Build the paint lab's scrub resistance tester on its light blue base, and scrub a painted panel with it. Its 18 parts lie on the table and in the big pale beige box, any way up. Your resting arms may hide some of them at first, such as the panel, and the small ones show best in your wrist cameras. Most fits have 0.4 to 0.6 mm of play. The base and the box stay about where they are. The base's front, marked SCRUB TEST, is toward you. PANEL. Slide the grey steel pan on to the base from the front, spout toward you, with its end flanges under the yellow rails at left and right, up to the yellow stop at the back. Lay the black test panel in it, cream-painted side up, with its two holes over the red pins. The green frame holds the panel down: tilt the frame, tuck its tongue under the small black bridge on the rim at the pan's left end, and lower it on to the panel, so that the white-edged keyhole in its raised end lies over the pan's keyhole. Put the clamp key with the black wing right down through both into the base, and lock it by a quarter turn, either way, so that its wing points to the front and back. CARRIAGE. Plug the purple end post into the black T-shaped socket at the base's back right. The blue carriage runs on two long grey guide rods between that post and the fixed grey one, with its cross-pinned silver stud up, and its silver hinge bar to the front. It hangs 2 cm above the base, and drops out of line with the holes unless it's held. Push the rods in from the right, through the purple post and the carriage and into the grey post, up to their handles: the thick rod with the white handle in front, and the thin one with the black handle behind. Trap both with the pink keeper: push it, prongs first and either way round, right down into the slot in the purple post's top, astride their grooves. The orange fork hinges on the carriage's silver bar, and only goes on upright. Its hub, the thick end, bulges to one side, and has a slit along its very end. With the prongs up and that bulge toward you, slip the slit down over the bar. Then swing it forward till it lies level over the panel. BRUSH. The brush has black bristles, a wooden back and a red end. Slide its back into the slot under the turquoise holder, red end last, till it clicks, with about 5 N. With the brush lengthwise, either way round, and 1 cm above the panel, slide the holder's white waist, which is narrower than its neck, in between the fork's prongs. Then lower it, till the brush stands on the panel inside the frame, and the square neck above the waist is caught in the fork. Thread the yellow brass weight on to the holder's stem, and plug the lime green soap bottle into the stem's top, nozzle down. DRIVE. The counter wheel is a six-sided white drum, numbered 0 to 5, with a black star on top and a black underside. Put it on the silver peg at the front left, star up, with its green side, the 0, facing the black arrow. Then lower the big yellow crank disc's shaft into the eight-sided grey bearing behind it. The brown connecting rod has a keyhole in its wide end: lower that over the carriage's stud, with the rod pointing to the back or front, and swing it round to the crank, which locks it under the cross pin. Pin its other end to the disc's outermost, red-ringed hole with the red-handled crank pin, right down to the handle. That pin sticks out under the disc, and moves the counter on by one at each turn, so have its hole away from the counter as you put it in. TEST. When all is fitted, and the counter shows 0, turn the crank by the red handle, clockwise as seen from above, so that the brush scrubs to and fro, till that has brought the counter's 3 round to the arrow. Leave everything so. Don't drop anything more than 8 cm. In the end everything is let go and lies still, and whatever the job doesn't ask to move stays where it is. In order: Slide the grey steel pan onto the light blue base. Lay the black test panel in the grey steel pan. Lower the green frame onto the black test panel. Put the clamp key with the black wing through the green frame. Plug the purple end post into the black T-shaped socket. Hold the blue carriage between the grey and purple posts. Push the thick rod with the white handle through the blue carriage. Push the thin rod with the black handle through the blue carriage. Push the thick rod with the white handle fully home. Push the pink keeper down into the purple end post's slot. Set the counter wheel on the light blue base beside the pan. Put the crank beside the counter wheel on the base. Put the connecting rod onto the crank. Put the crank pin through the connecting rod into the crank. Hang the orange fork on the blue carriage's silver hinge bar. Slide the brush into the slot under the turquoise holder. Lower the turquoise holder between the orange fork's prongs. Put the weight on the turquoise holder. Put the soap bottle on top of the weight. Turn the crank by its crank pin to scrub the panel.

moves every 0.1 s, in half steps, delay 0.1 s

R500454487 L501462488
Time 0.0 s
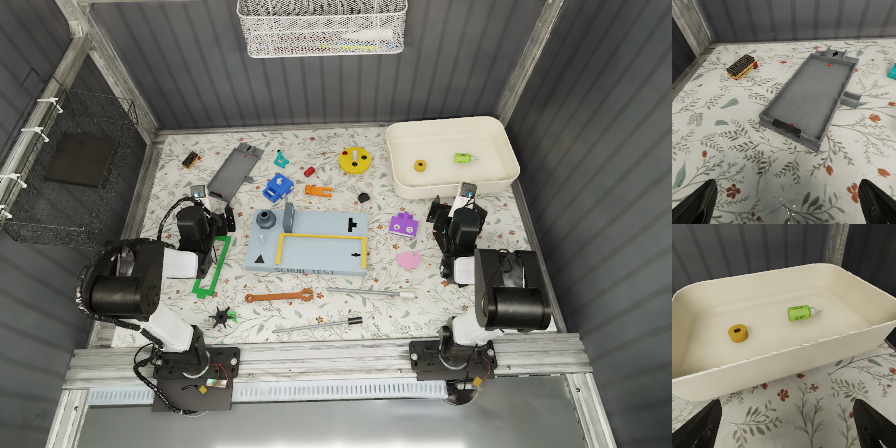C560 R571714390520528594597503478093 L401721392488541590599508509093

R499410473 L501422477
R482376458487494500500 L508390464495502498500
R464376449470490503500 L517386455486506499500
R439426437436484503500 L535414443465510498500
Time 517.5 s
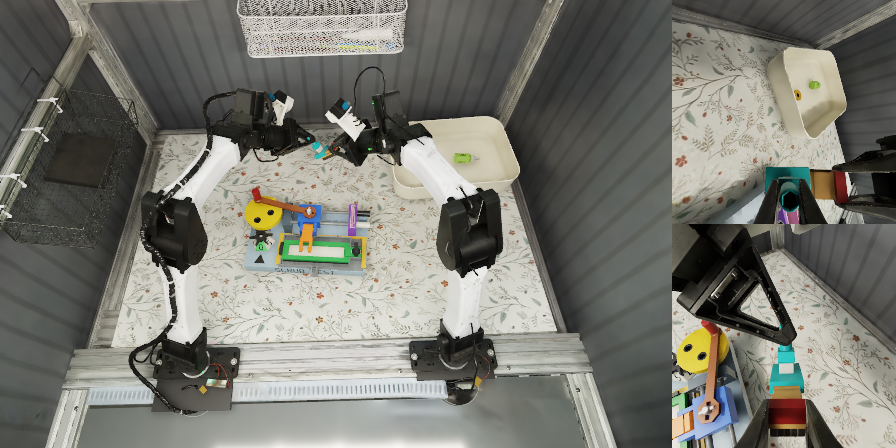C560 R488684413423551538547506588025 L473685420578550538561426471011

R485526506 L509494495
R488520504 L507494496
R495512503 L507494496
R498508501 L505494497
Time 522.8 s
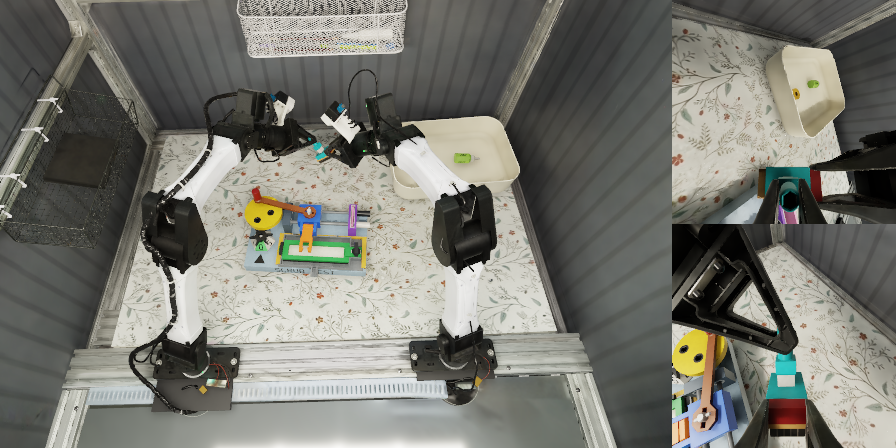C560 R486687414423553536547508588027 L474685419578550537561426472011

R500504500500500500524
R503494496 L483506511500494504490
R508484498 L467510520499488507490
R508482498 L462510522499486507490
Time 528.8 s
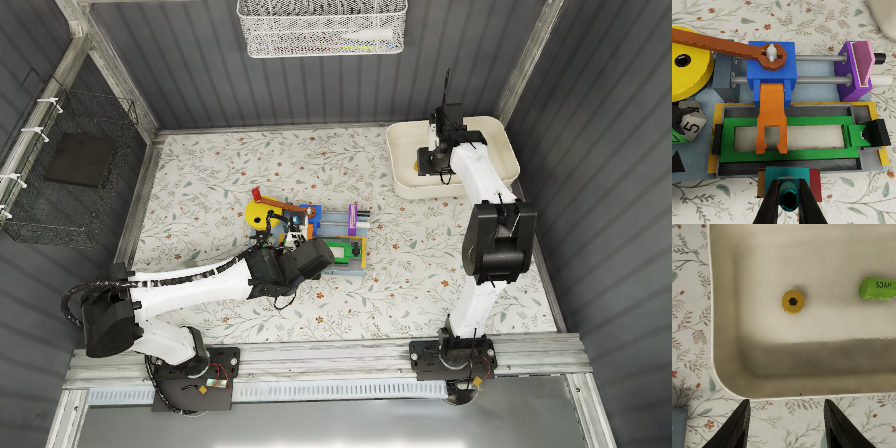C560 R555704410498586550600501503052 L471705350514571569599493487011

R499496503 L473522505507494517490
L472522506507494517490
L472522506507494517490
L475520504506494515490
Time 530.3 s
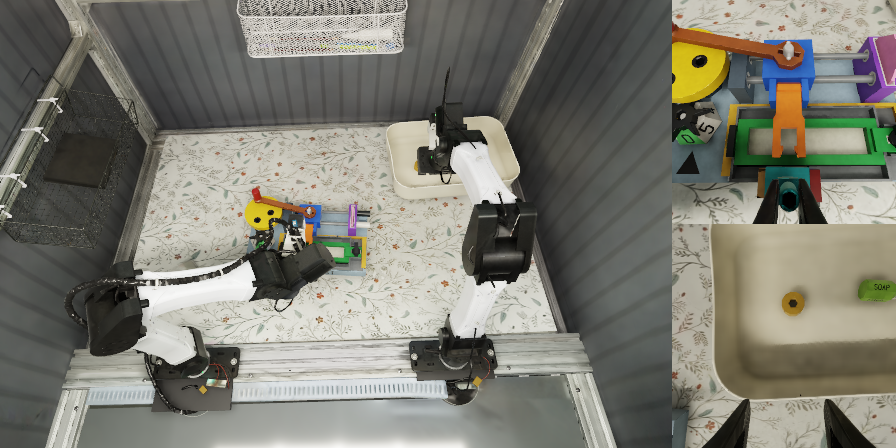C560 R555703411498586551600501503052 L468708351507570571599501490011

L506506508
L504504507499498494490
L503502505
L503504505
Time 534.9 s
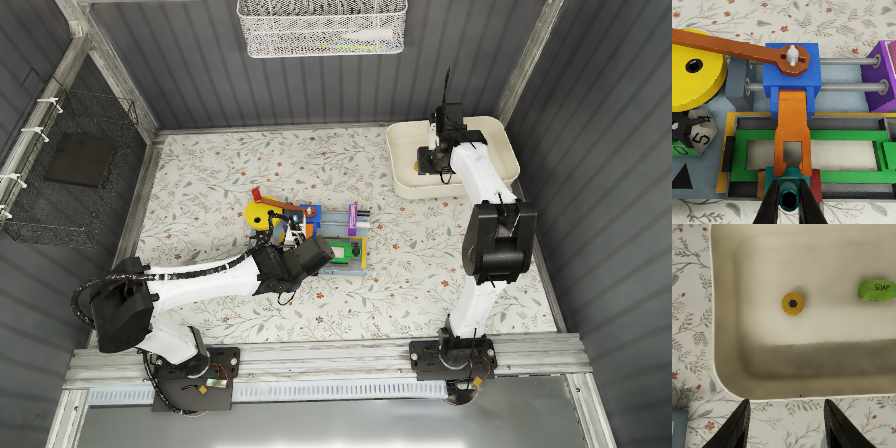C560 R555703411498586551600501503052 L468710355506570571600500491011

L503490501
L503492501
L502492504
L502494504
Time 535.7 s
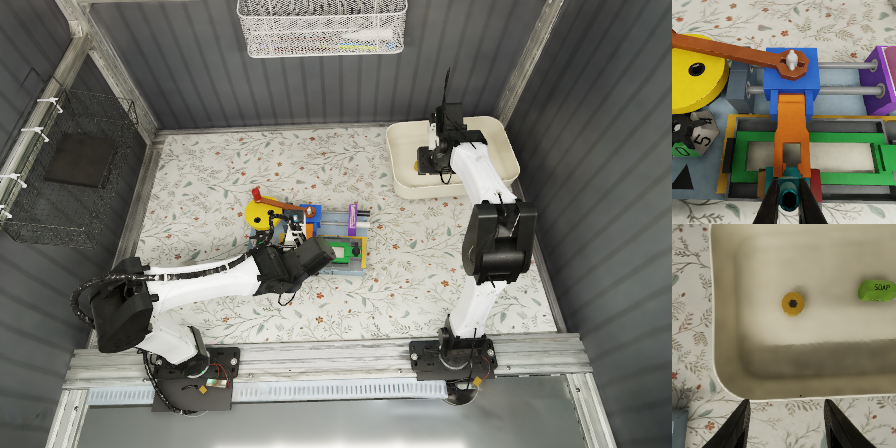C560 R555703411498586551600501503052 L468709355506569572600500492011

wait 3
L505500504497500499490
L508500507
L511502508496500497490
L507510510
L504516512
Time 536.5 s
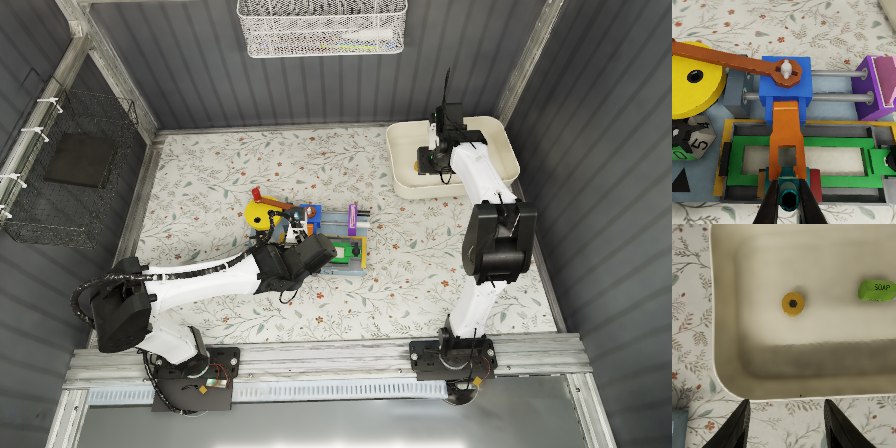C560 R555703411498586551600501503052 L469707356507568573600498492011

L503518514
L508516514
L509514518496504500490
L510512515496504500490
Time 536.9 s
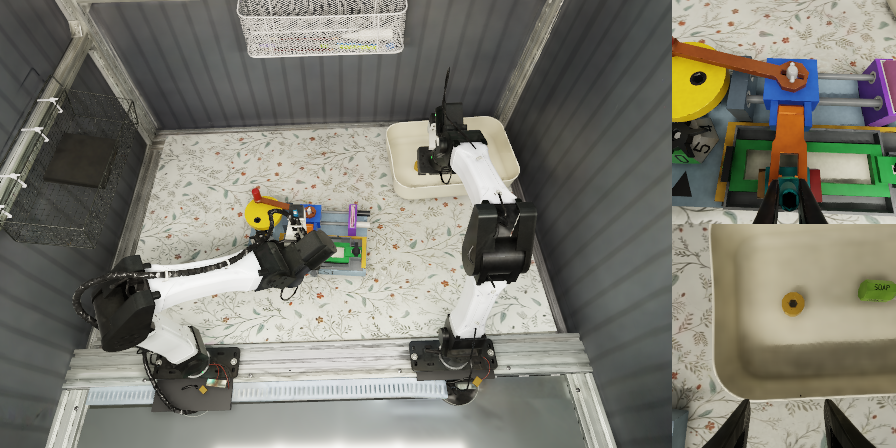C560 R555703411498586551600501503052 L468708358505569573600499494011

L511512517496506500490
L509512518496506500490
L508514516496506500490
L511512512
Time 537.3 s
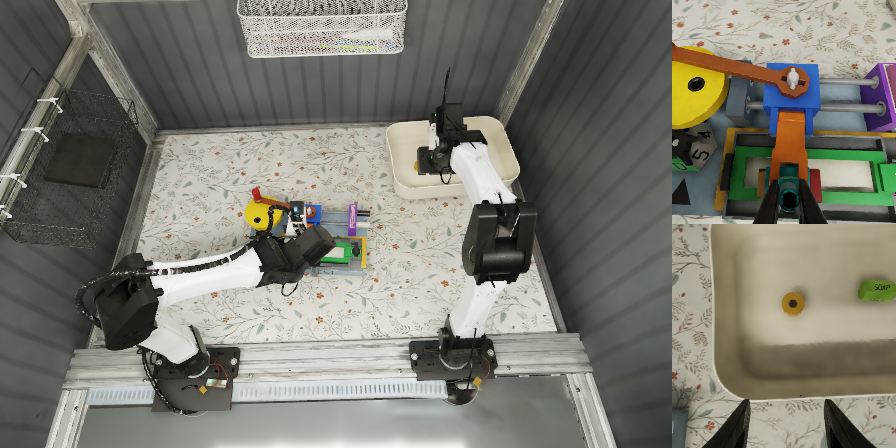C560 R555703411498586551600501503052 L468708360505569572600499494011

L511510508
L510510506
L510510506
L509510504
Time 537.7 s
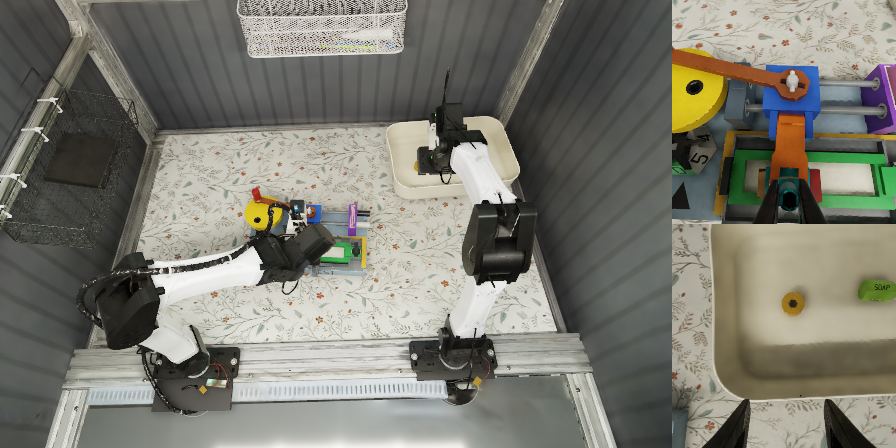C560 R555703411498586551600501503052 L469708361505569572600499493011

L508510502
L507506501
L504504500
hold
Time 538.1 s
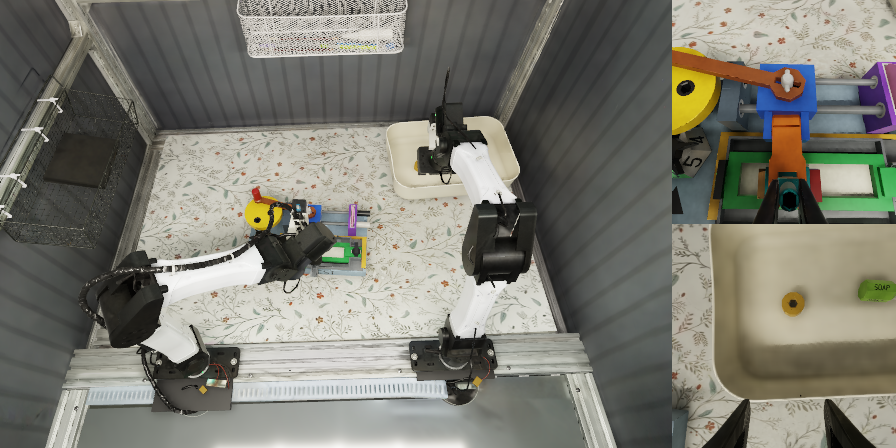C560 R555703411498586551600501503052 L470709361507570571600499492011

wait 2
L498502501500496500490
L497502504
L497502504
L495500503
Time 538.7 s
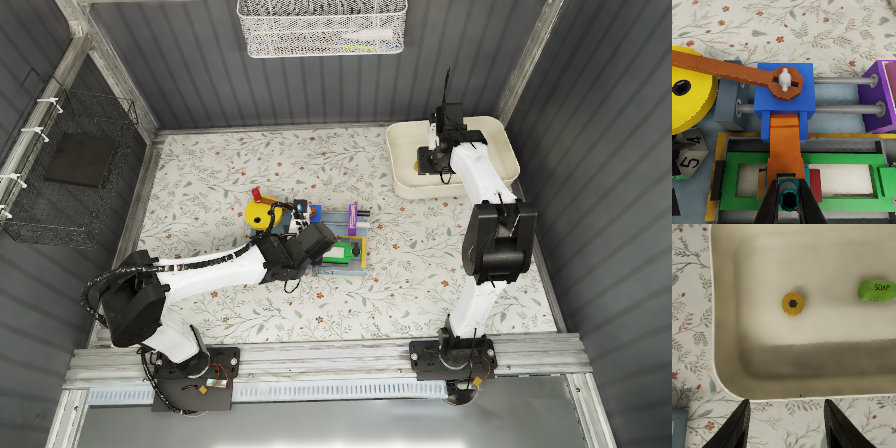C560 R555703411498586551600501503052 L470710361507570571600499491011

L496498502
hold
hold
hold
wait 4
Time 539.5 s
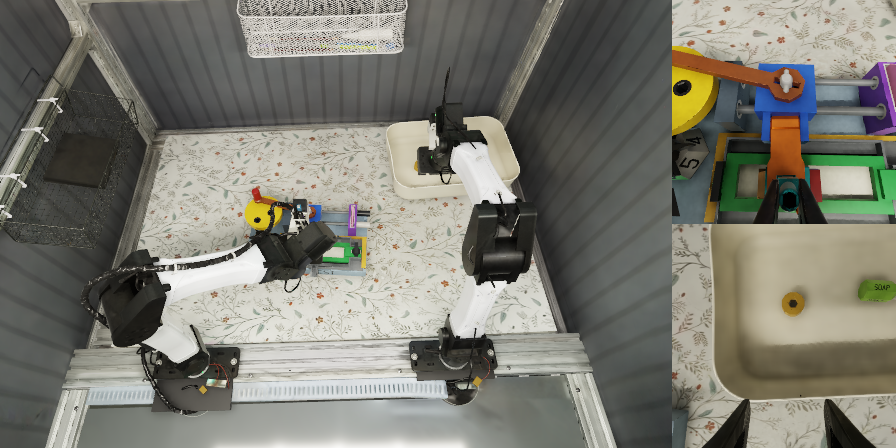C560 R555703411498586551600501503052 L470710362507570571600498492011

hold
hold
hold
hold
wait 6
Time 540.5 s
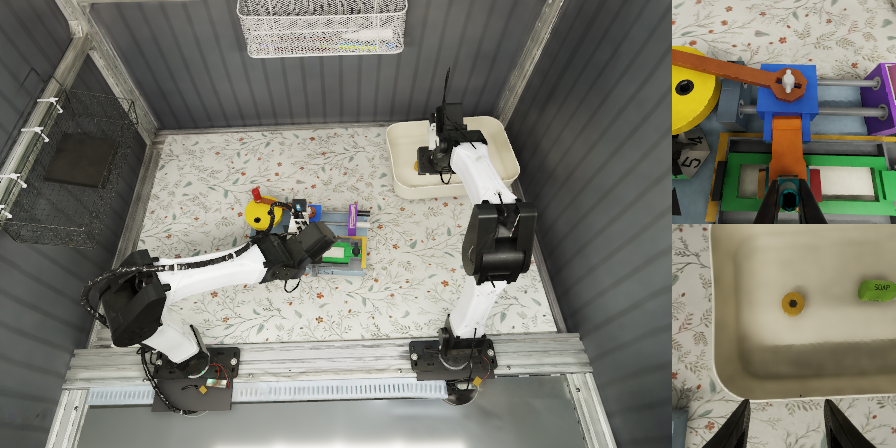C560 R555703411498586551600501503052 L469710362506570571600499493011

L500506500500498500490
L500512500
L500516500
L499520498501498502490
L499522498
L499526498
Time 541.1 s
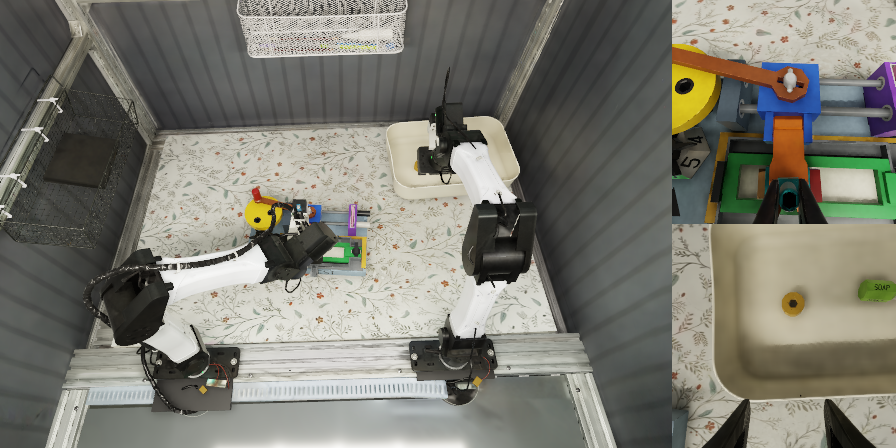C560 R555703411498586551600501503052 L469711362505570571600499494011

L498526496
L498522496
L500500500
hold
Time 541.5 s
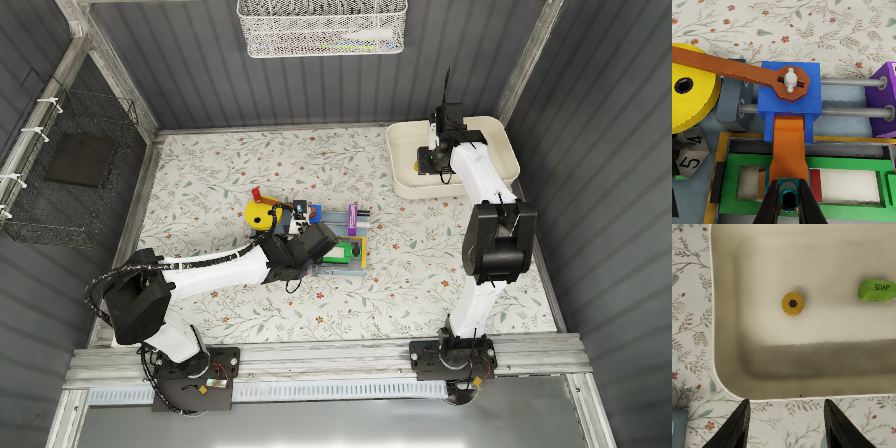C560 R555703411498586551600501503052 L469711362504570572600500494011

hold
hold
hold
L501500497
L502500495501502497490
L502500495
L500500496
L500500496
L502500495
L502500495
L500500496
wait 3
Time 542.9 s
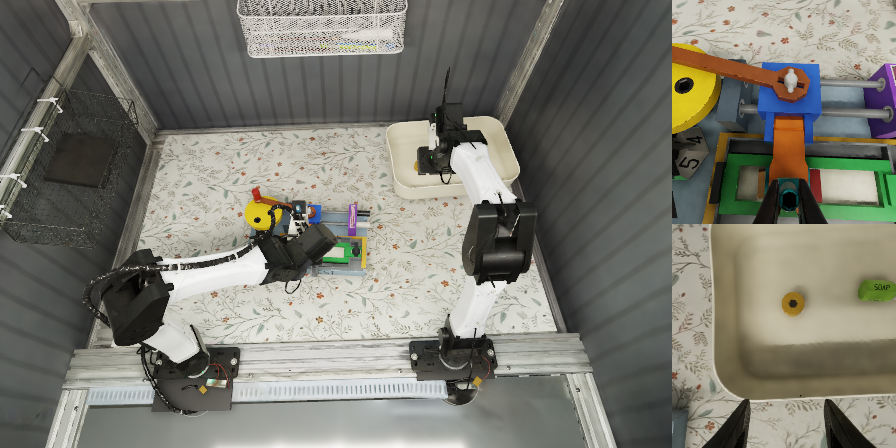C560 R555703411498586551600501503052 L469711362505569572600498494011

hold
hold
L500502496
L500502496
L500502496
L498502496
L498502496
L498502496
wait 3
L501508497
L501512497498502501490
L501512497
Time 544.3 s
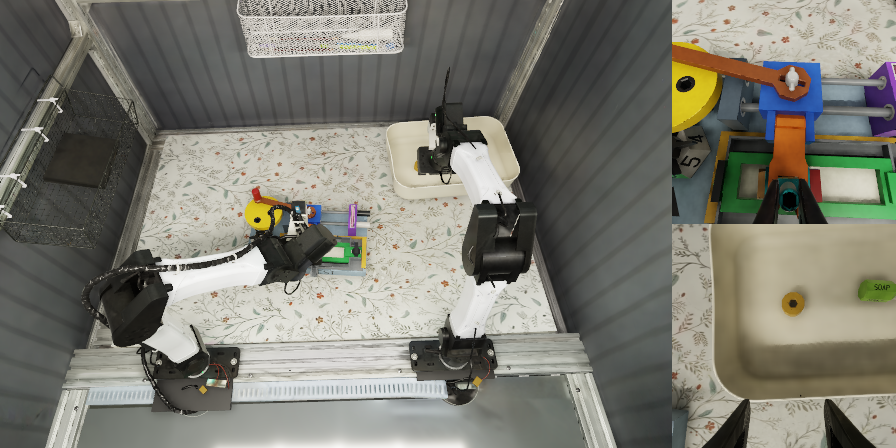C560 R555703411498586551600501503052 L469711361505569572600499494011

L503514501
L503520501500504500490
L503520501
L500500500500500500490
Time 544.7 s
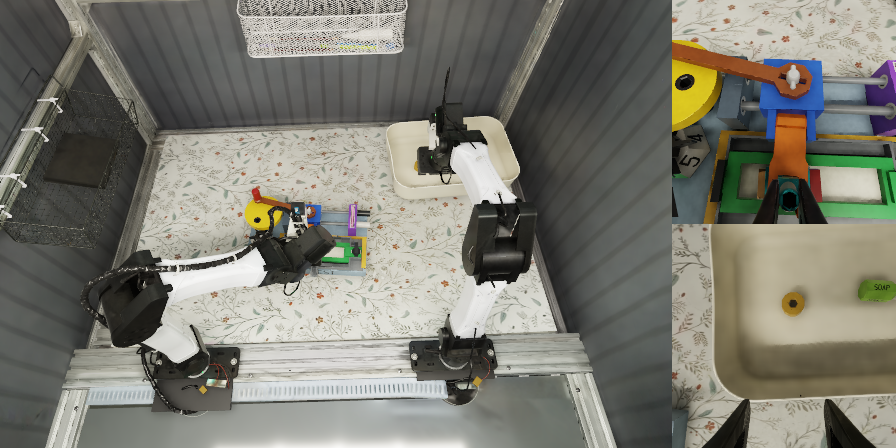C560 R555703411498586551600501503052 L469712361506568573600498494011

L500500500500500500490
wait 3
L503504501497504504490
L504508500496510505490
L504512500496510505490
L506516499497508504490
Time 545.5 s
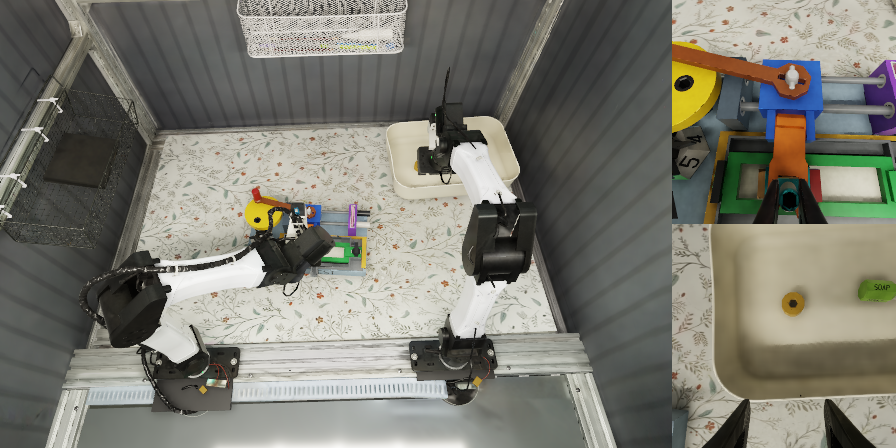C560 R555703411498586551600501503052 L469712361506568573600499493011

L508516498496506502490
L506514499
L505512502
L505512502
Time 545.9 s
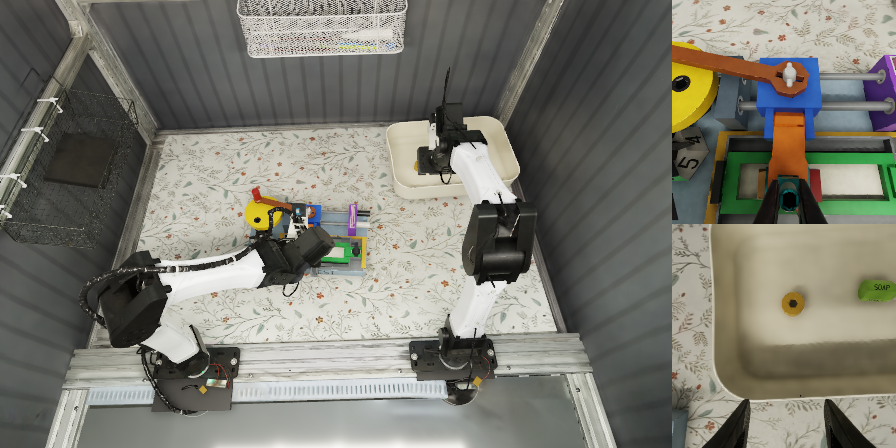C560 R555703411498586551600501503052 L469712361507569572600499491011

L507512501
L507512501
L504510500
L504510500
L503508501
L502508499
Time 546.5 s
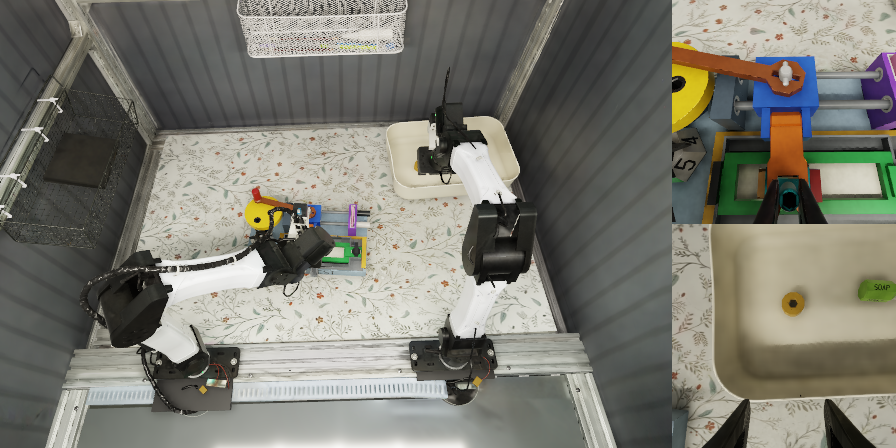C560 R555703411498586551600501503052 L469713361508569572599500490011

L502508499
L502508499
L500508500
L500508500
L500506500
L500506500
L500504500
L500502500
L500502500500500500528
L500502500500500500528
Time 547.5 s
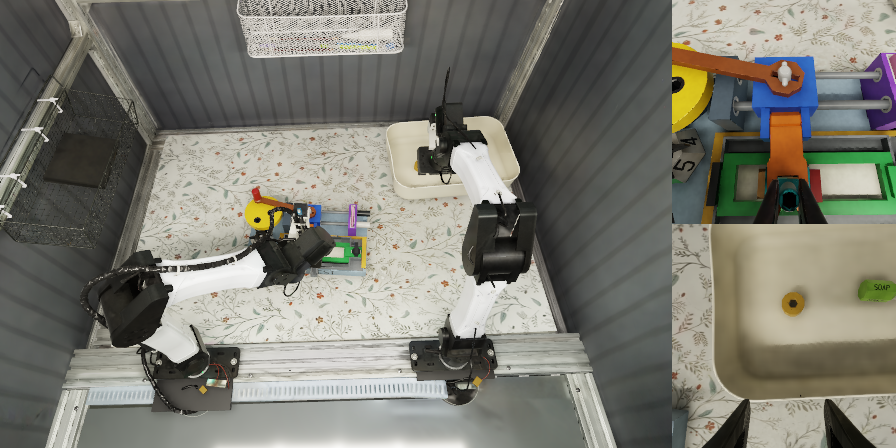C560 R555703411498586551600501503052 L470713361508569572599499489014

L498500501500500500521
L497490504
L496486505
L496486505
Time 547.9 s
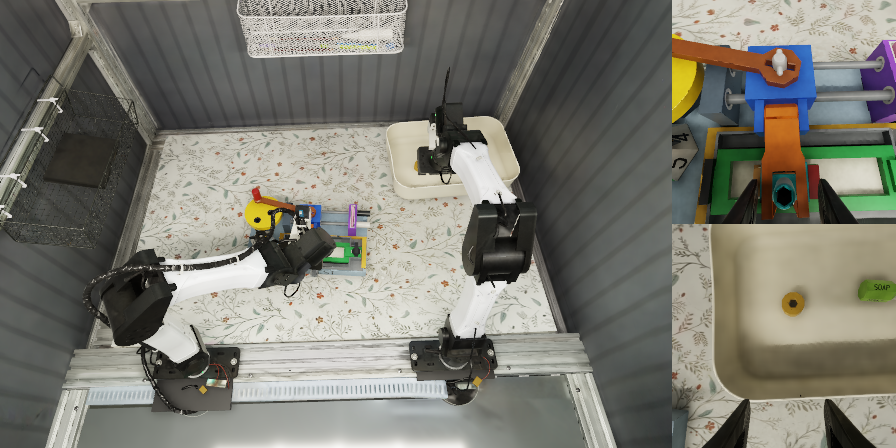C560 R555703411498586551600501503052 L470715360509571570599499488038

L496486505
L496486505
L496486505
L496486505
L497490504
L499494503
hold
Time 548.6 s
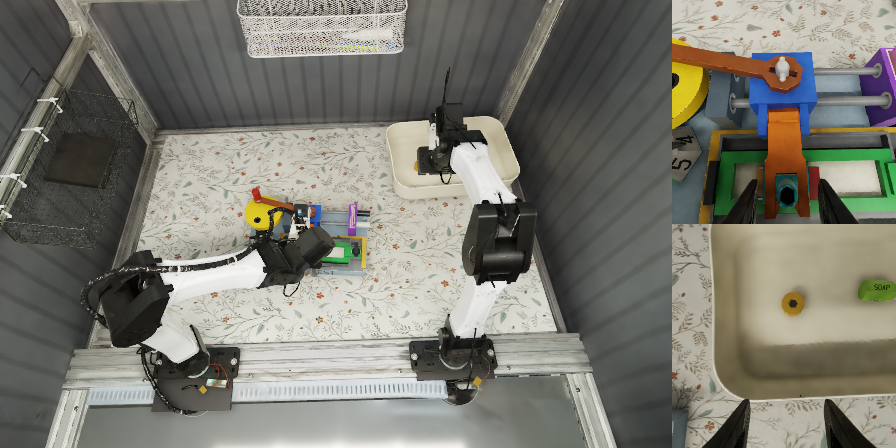C560 R555703411498586551600501503052 L470713361509570571599499489038

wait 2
R500512516 L500488496
R502526533 L498474492
R502546560502500499510 L490442478498502505500
R505564586504502498510 L487412466493504508500
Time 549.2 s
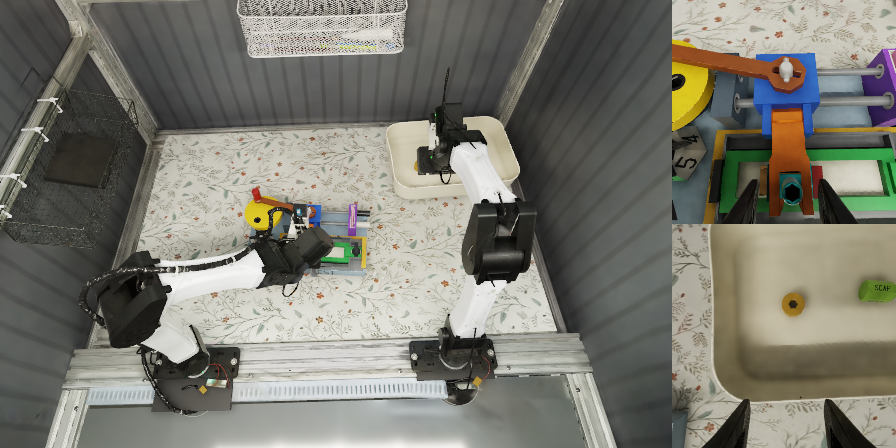C560 R555704412498586551600501503054 L469712360508570571599500489038

R506570596504502498512 L448420496482504514500
R510568599504502500507 L409448526471506522500
R510556592506502499500 L377486550460506528500
R510552583506502499500 L376504552453514527500
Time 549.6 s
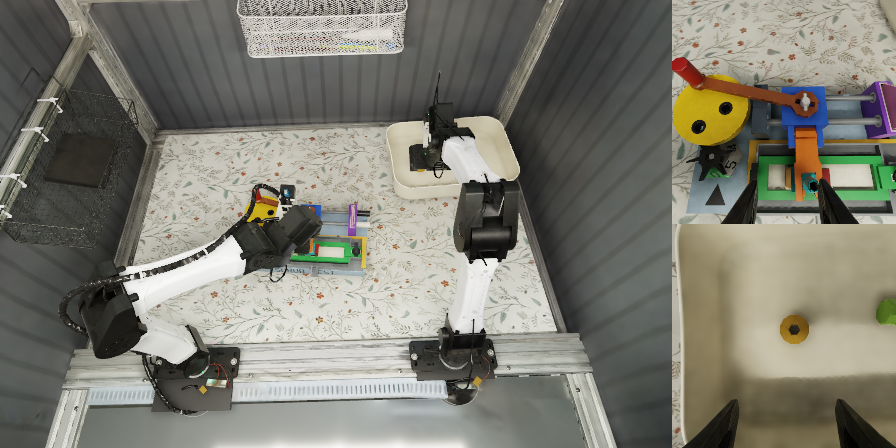C560 R555716424498587550600501503068 L460697364504572569600503492038

R507540564 L392504553454516516500
R506534549 L402506559458516506500
R505522531 L406516566460514501500
R505514522 L408524570462514497500
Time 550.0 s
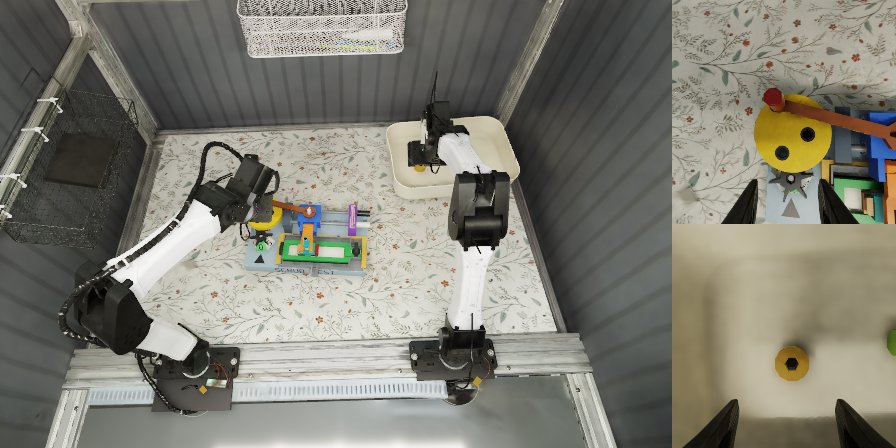C560 R555721432499586551600501502068 L437694378495583556599510495038

R505512518 L408528574468514490500
R504512516 L409528576472512486500
R505514513 L405532578477508483500
R505514513 L404536583482504483500
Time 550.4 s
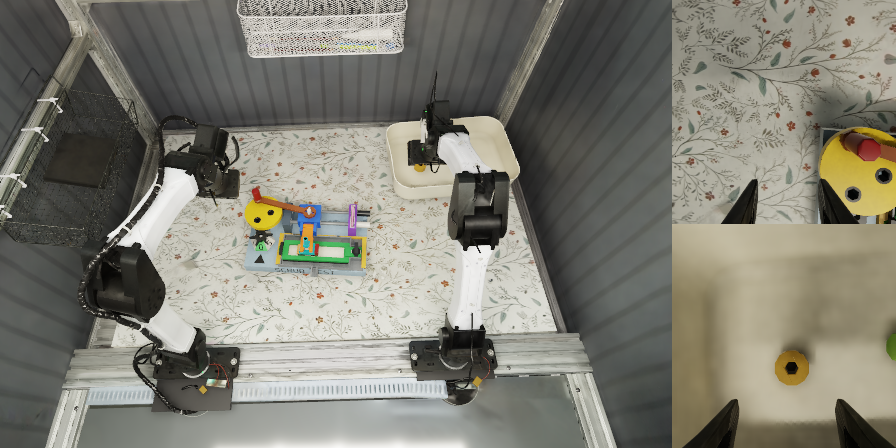C560 R555721433499586552600501502068 L416697393494589544600508498038

R504514512 L422538571484504483500
R504508507 L441536559487504484500
R502502504 L472530537490506485500
L488522524492506486500
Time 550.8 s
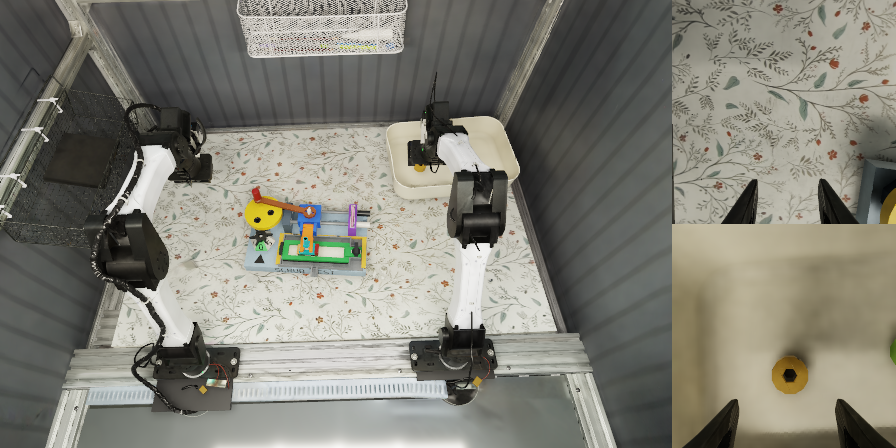C560 R556723434499586551600500502068 L398701405495592539600504503038

L504518512496506488500
L513514507496506488500
L516514505497506490500
L519514506497506490500
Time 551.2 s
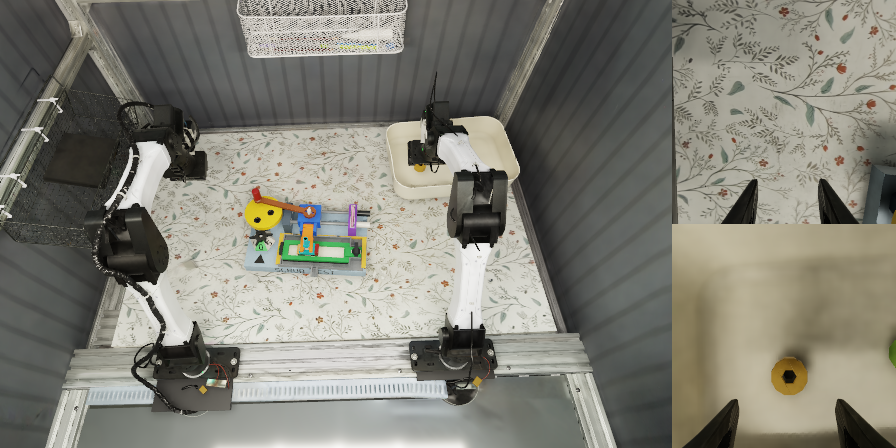C560 R556723434499586552600500502068 L395701406497592539600503502038

L516514505495506491500
L516514505495504491500
L514514504496504493500
L510510502497502495500
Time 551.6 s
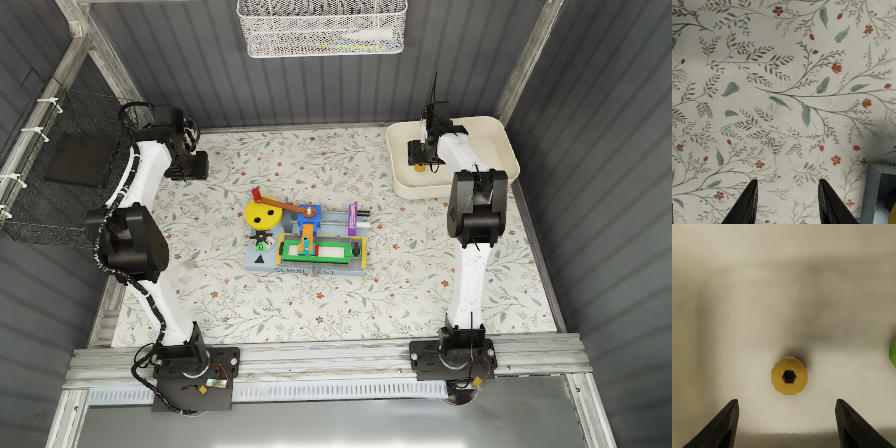C560 R556723434499586552600500502068 L397703407500593537600500500038

L507504501
hold
hold
hold
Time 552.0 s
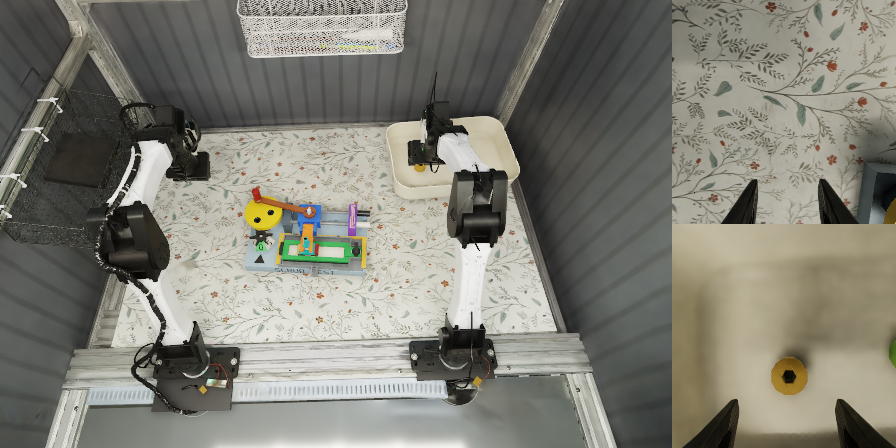C560 R556723434499586552600500502068 L397703407502593537600498500038

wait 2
R502520504500514500500
R504538507500524500500
R504546507498528501500
R503556505496522502500
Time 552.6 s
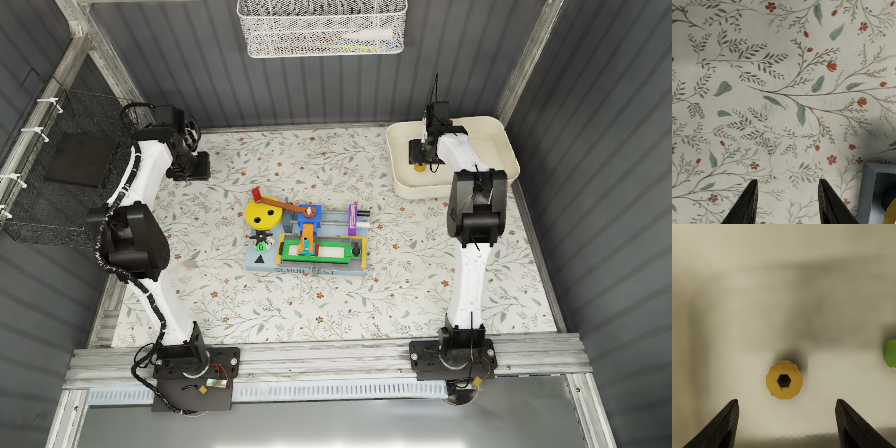C560 R558725436503585553600499495068 L397703407502593537600498500038

R496556502496514502500
R493548504499510503500
R492542502499508503500
R492544498496506502500
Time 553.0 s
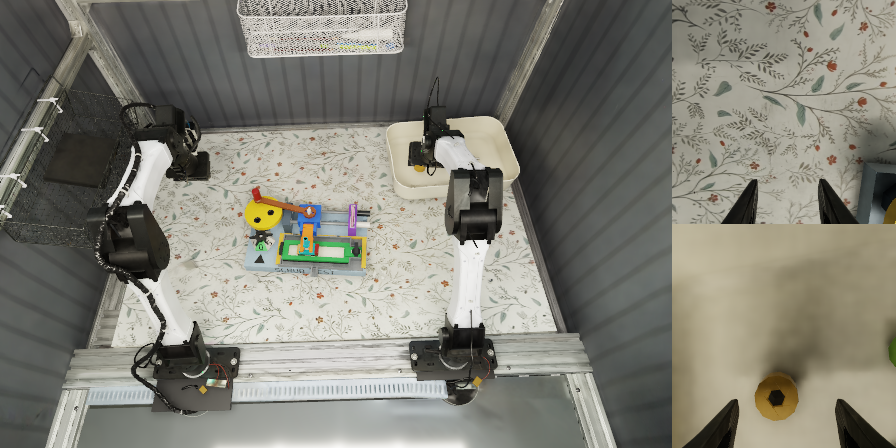C560 R559729438506584553599500489068 L397703407502593537600498500038

R490548494494504501500
R491546491494504501500
R491544491494502501500
R491542491494502501500
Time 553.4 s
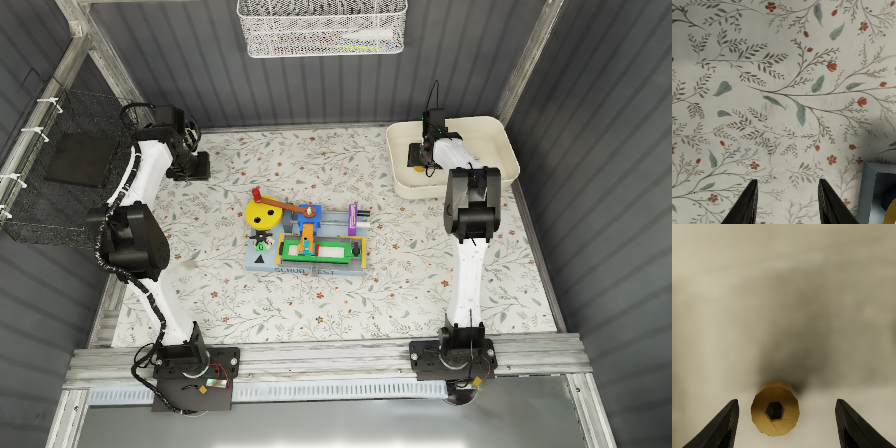C560 R559732438507584553599500488068 L397703407502593537600498500038

R490538490494502501500
R490536490494502501500
R491530487494502501500
R491528487495502503500
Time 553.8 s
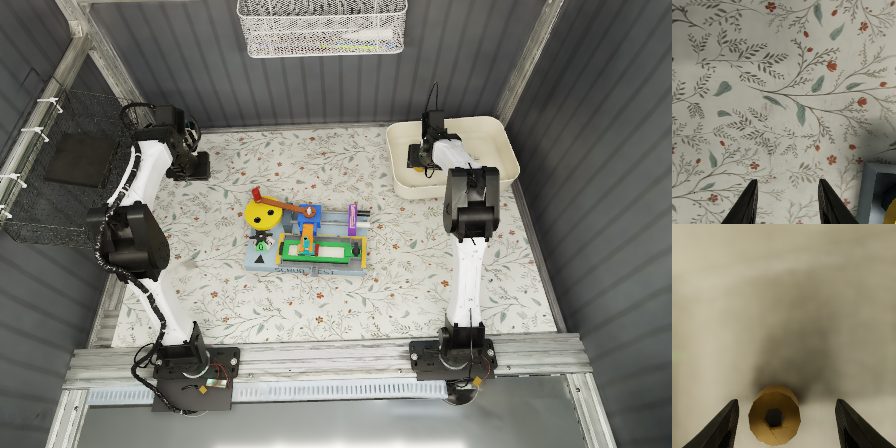C560 R559733439507584553599500488068 L397703407502593537600498500038

R491528487495502503500
R491528487494502501500
R491524487494502501500
R492516493496500500460
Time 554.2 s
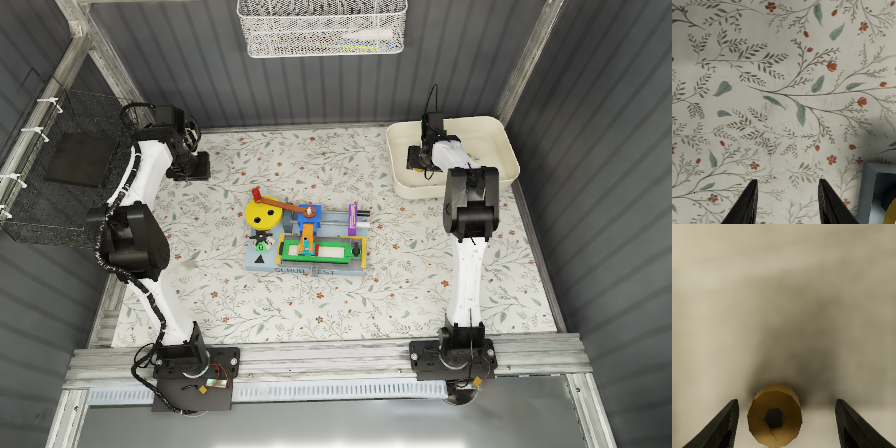C560 R559735438507585552599500487068 L397703407502593537600498500038

R497510495498500501460
R501504497500500500460
R504504498500500500464
R504504495497500499464
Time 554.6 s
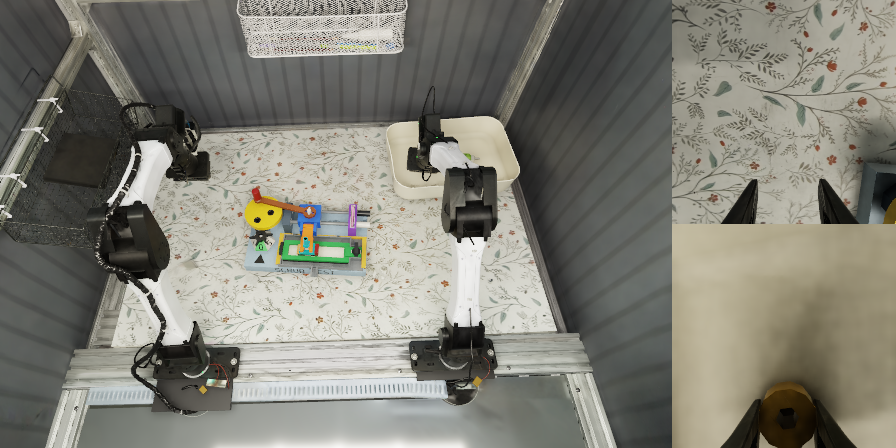C560 R557736438506585552599500487036 L397703407502593537600498500038

R504504495497500499464
R503504494
R503504494
R502504495
R502504495
R502504495
R502504495
R502504495
R502504495
R502504495
R500504496
R501490493
R500478491
R481442469496492500490
R461404448496482500490
R433376425497470499490
